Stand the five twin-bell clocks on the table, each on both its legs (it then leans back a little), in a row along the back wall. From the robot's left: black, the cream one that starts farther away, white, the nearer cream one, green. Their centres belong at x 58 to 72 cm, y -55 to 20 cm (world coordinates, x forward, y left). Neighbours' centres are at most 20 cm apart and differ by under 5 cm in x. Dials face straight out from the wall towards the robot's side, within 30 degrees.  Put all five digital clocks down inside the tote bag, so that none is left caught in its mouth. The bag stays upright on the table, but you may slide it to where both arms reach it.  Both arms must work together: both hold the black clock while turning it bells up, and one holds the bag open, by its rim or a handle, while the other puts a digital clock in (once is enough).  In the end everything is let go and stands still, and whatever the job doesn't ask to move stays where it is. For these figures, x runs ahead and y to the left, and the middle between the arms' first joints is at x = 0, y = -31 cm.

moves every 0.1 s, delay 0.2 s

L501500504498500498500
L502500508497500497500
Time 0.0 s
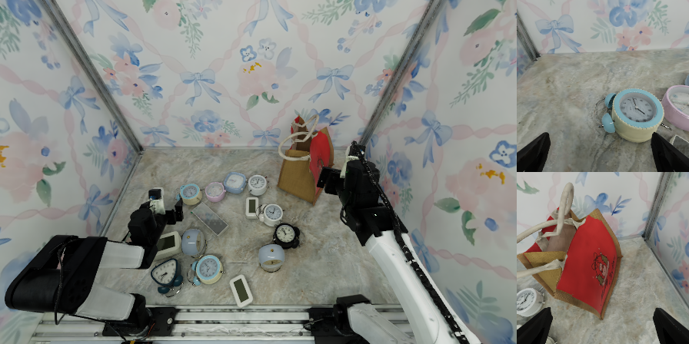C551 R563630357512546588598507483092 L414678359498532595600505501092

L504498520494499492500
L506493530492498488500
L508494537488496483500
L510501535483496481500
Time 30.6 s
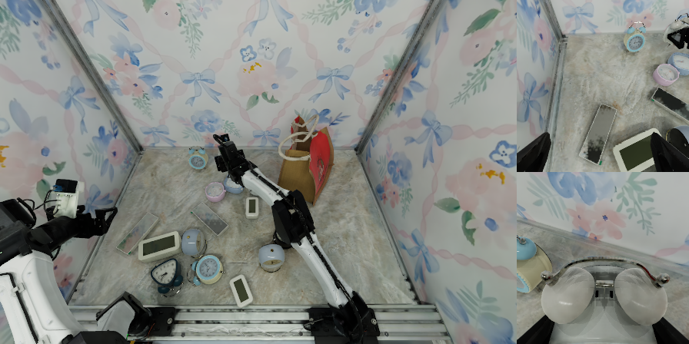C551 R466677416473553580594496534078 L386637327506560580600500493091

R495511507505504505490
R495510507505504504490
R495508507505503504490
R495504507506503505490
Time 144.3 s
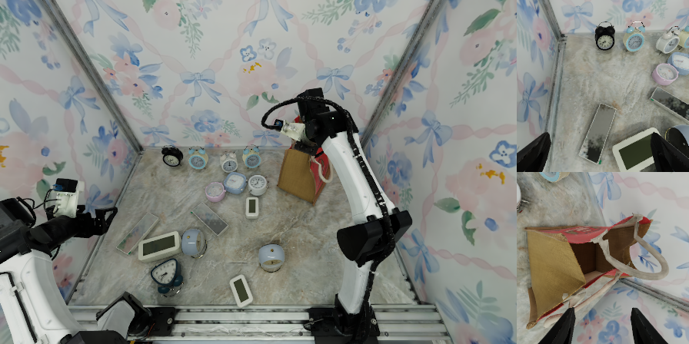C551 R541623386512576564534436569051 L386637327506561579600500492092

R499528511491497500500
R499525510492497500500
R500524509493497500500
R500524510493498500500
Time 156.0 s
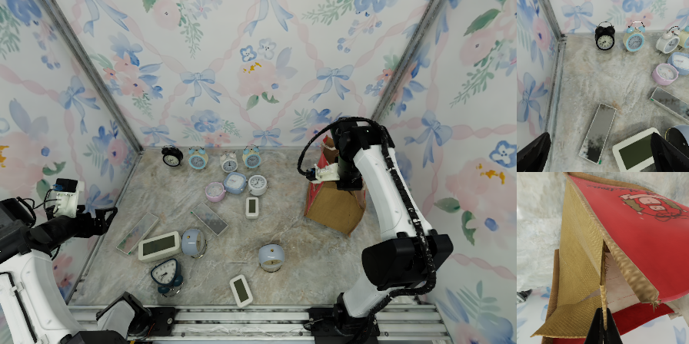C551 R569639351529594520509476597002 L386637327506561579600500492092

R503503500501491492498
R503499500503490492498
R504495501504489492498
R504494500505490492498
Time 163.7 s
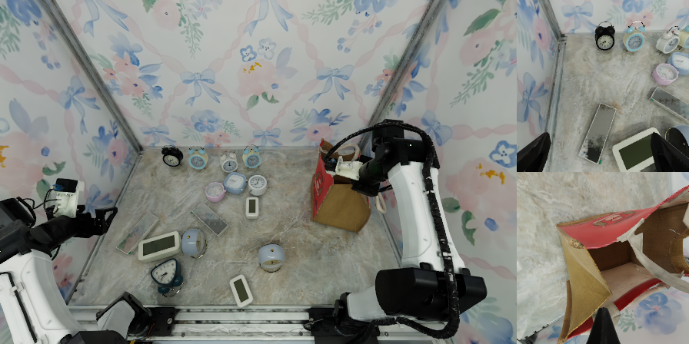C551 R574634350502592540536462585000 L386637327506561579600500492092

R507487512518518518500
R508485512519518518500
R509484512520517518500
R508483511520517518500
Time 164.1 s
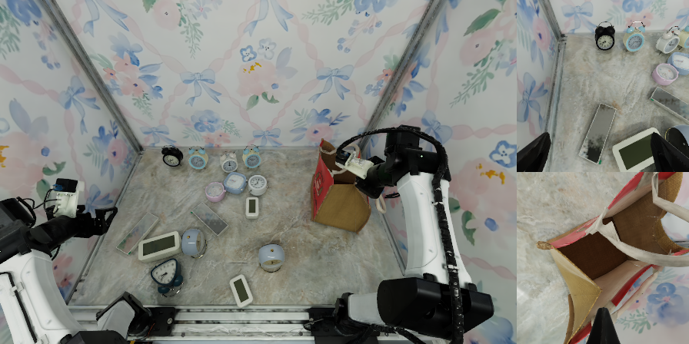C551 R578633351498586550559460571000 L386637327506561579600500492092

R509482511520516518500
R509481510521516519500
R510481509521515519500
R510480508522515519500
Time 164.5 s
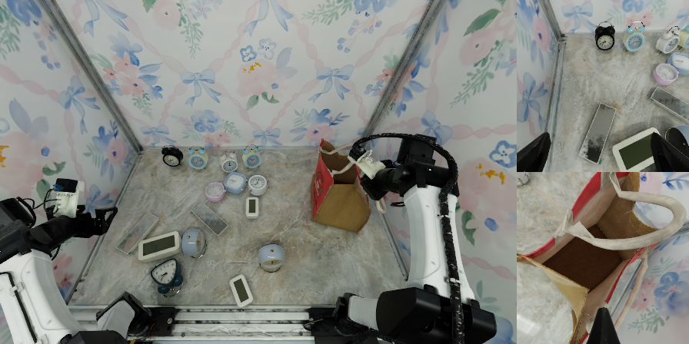C551 R583633352496579561577463552000 L386637327506561579600500492092

R509480512522513519500
R508481515522512520500
R507485523522510521500
R507488528522509521500
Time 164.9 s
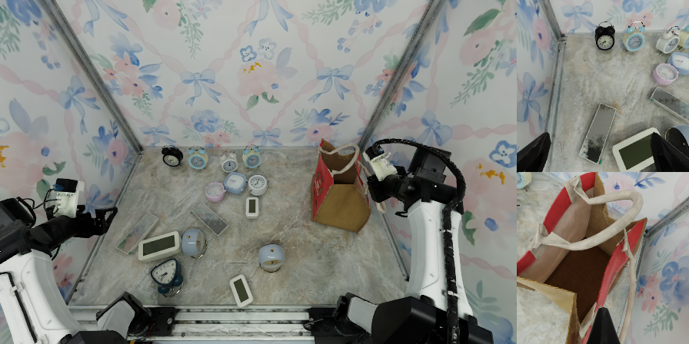C551 R587632353495569572591473532000 L386637327506561579600500492092

R505489533522507520500
R505489536522506520500
R503490540519504516500
R501491541516503513500
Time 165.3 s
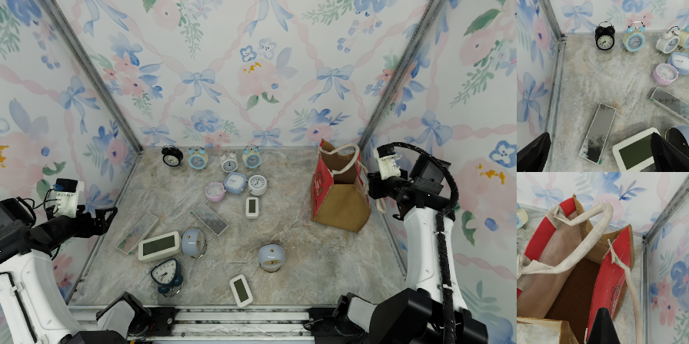C551 R590635359491557582598490518000 L386637327506561579600500492092

R497490541513502507500
R492489540511501503500
R489488536509500500500
R490484532509501499500
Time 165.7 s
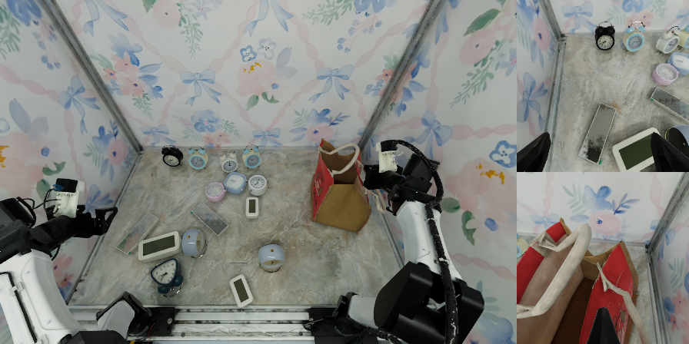C551 R591638370488548587599502513000 L386637327506561579600500492092

R488477524509502498500
R485473518509502497500
R481471511508502497500
R479471507508502497500
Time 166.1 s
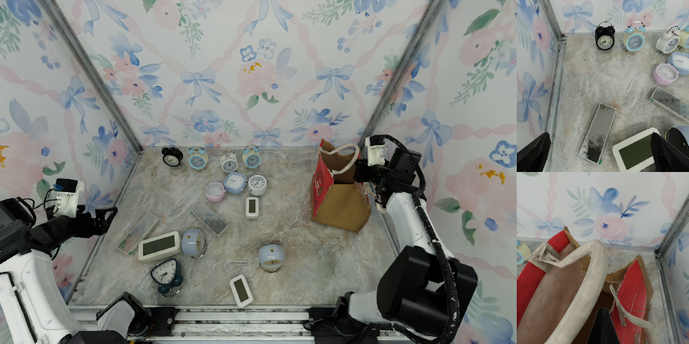C551 R585639378486547587599504514000 L386637327506561579600500492092

R477469503507502498500
R475465500508502498500
R474462497508502498500
R472462495508502498500
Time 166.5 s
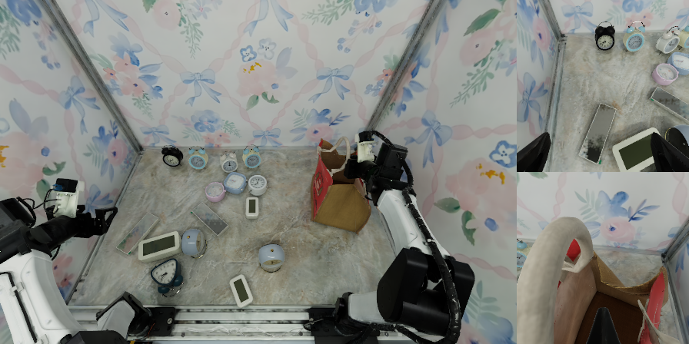C551 R578638380486548587599503514000 L386637327506561579600500492092

R471467494507503499500
R470472494506503499500
R469478494506503500500
R470481494506503500500
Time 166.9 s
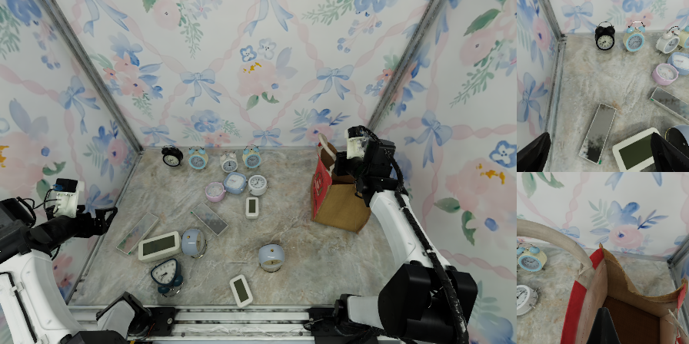C551 R567632379486546588599501515000 L386637327506561579600500492092

R472486494506504500500
R473493493505504500500
R476500494505504500500
R478502495506504500500
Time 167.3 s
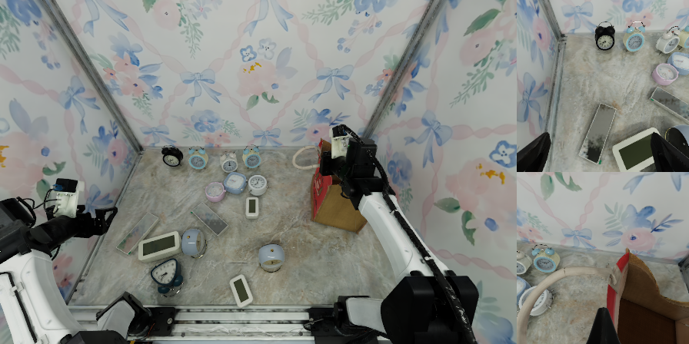C551 R555631378485546587599500517000 L386637327506561579600500492092

R480501497508504501500
R480498498509504501500
R482493498509504501500
R483489497509504500500
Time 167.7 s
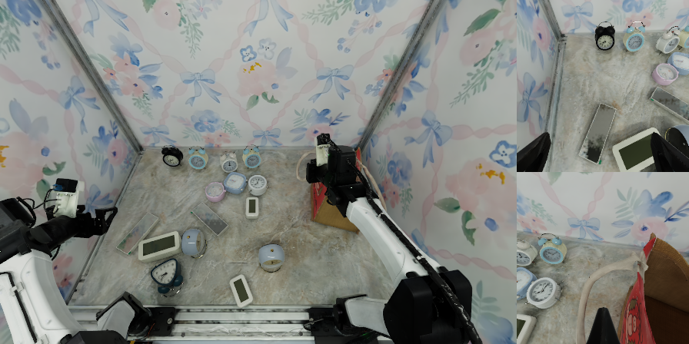C551 R546639375486550586599499517000 L386637327506561579600500492092

R490479489507503497500
R496472482504502494500
R504461473501502491500
R508452469499501489500
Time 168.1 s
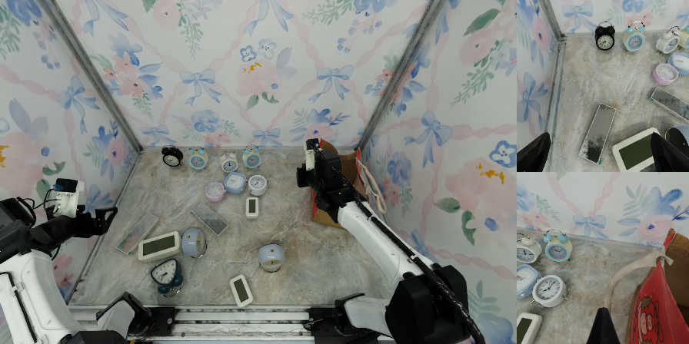C551 R540640373487550586599496517000 L386637327506561579600500492092

R508455473499500489500
R508468476498500490500
R507487483498500493500
R505495489499500495500
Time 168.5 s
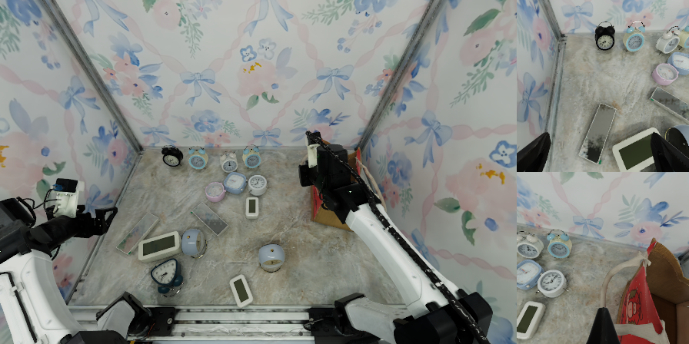C551 R540628366491552585598489517000 L386637327506561579600500492092

R503493494501500497500
R502488497504501499500
R501485499505501499500
R501484500506500500500
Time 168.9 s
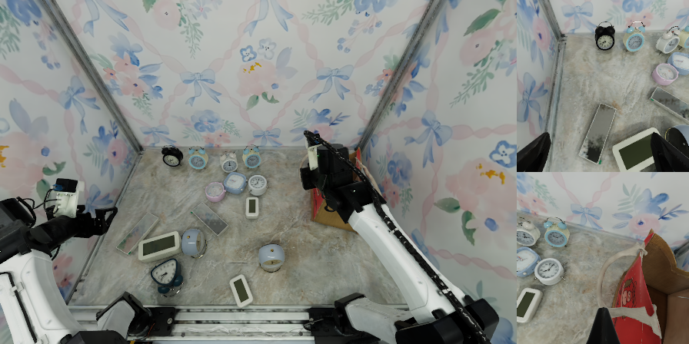C551 R541630363494558581597485518000 L386637327506561579600500492092

R500484500506500500500
R500485500505500501500
R500489502504500501500
R499493503503500501500
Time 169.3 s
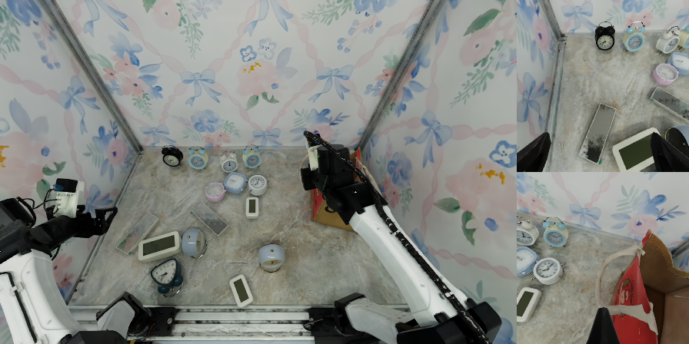C551 R542628362495557582597484517000 L386637327506561579600500492092

R499498502
hold
hold
R500502500
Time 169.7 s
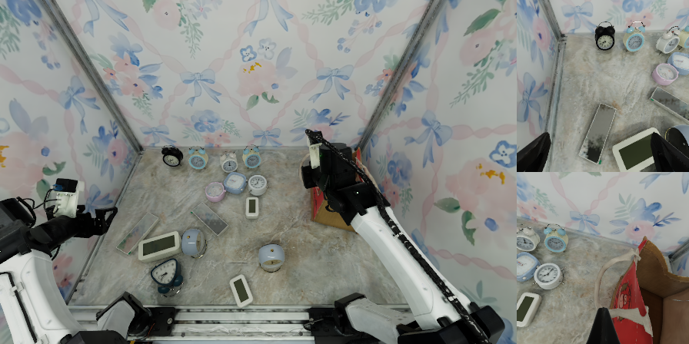C551 R542625362494554584597484517000 L386637327506561579600500492092

R500502500
R500503499
R500503499
R500502499
R500502499
R500503499
R500502499
R500502500
R500502500
R500502499
R500502500
R501502500499499498540
R503502500498499496540
R508502500496497491538
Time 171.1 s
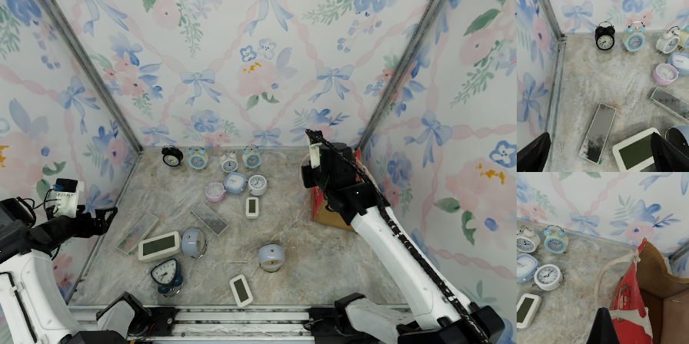C551 R542625362494553584597484517007 L386637327506561579600500492092

R512502500494495487513
R517501500492493482507
R519501501490491480500
R520505500487489478500
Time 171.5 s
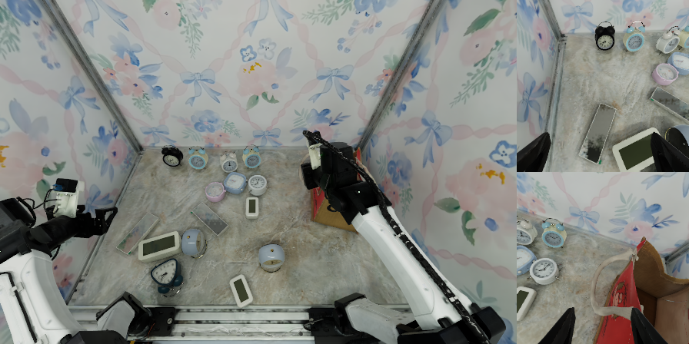C551 R543625362496555583595477520051 L386637327506561579600500492092

R519509498486488477500
R519510495485487477500
R520511492484486478500
R520510491484485479500
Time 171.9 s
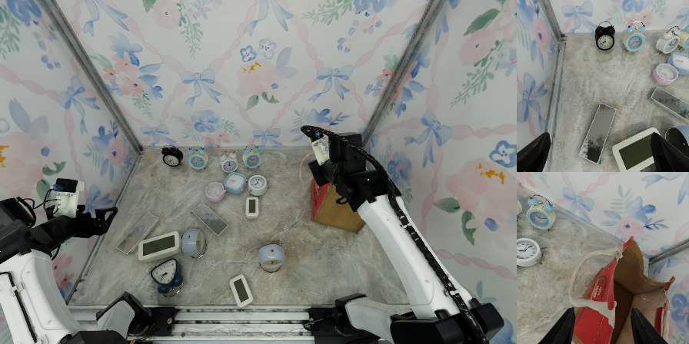C551 R550623363502562578587460530051 L386637327506561579600500492092

R520509490483484479500
R519510489482483480500
R519510488482483481500
R519511485481482482500
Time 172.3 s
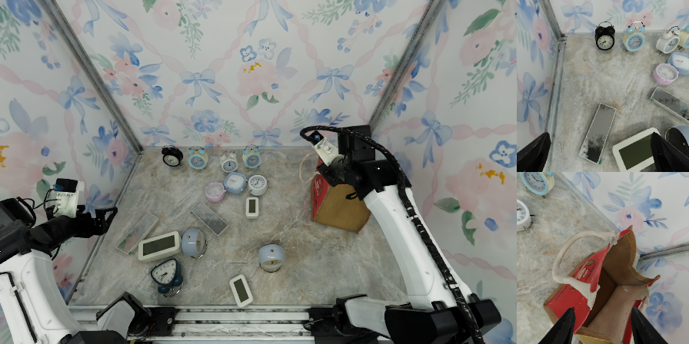C551 R556623361506570571572448545051 L386637327506561579600500492092

R519512483481482483500
R518511482481481484500
R517512480480480485500
R516512479480479487500
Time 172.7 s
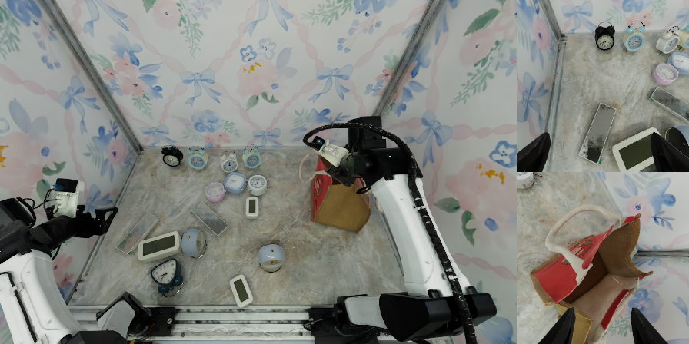C551 R563623358510577562554443562051 L386637327506561579600500492092

R516512478479479488500
R516515480479480490500
R515518483480483493500
R509519487483487496500
